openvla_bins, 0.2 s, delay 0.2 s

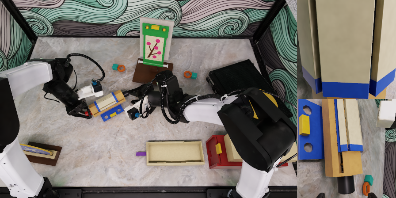R -64 -8 719, -83 -6 55, -26 -84 -48, 43. L -237 60 726, 40 61 68, 45 51 -73, 24. Camera 708, 1 -47 -88

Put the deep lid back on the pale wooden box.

128 128 128 128 128 128 117 127 127 127 146 118 132 0
